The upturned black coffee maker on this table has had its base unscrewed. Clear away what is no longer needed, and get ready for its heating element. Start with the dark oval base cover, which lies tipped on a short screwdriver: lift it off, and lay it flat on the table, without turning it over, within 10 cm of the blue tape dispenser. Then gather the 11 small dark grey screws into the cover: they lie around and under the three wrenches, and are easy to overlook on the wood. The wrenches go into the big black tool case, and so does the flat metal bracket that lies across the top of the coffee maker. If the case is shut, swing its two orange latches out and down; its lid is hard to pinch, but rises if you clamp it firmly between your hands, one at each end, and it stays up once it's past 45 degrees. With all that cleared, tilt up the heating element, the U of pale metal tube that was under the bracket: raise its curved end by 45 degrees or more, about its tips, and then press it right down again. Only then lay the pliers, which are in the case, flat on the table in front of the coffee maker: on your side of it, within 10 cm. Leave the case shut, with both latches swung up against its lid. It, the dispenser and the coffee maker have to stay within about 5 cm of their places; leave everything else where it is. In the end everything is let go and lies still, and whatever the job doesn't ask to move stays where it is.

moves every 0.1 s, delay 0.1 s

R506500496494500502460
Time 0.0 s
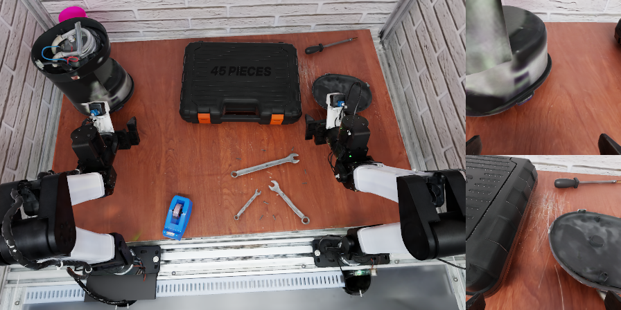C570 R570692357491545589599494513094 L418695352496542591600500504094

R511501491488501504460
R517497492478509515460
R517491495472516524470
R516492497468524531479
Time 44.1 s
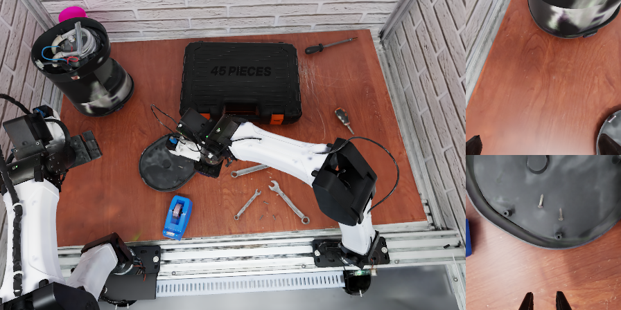C570 R486696316474596505529502596018 L403675321479582553593500536094

R583514456494514481500
R581510457495514482500
R577512461497513485500
R572516463498511487500
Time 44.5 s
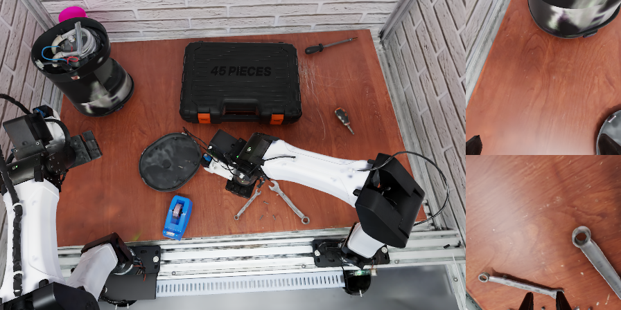C570 R510697302489599502540503591018 L403675321479582553593500536094

R554526473498508489500
R537533483498505491500
R519527494499503493500
R511520498500501495500
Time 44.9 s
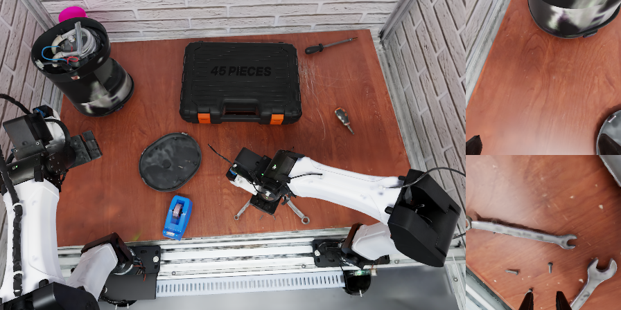C570 R525701293496600500547502588018 L403675321479582553593500536094

R508513500500501496500
R509513499500500495500
R511513498499500494500
R512513498499500494500
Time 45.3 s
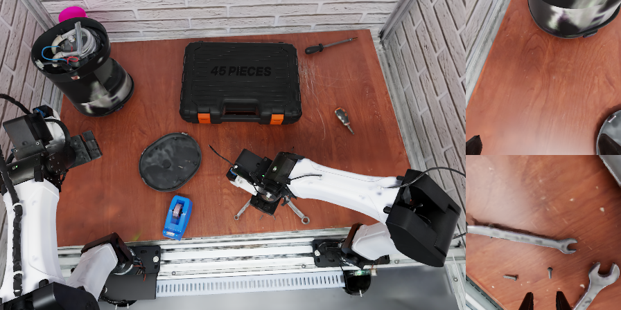C570 R524702294495600501548502588018 L403675321479582553593500536094

R510512498499500494500
R507508498499500496500
R503504500
hold
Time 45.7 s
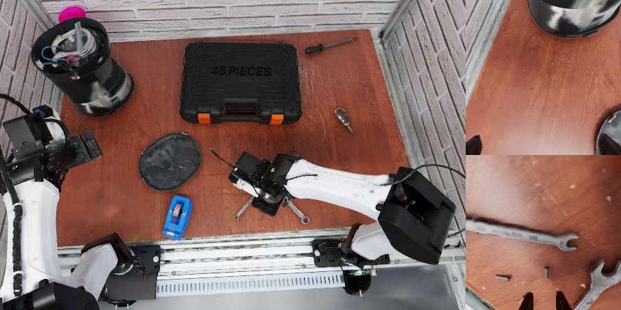C570 R527705293500600500548500588018 L403675321479582553593500536094

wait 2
R498505502
R496510505500500501500
R496513505
R497513504
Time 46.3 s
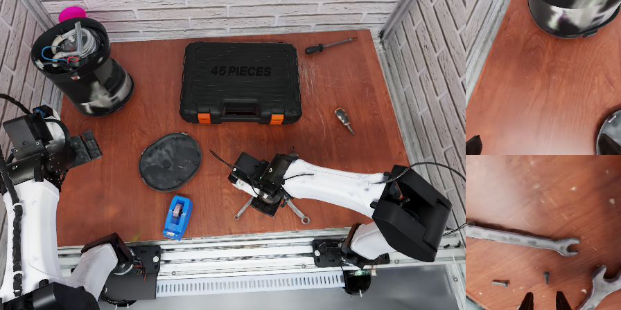C570 R526708294501600500548500588018 L403675321479582553593500536094

R497510503
R497508503
R498507503
R498506502
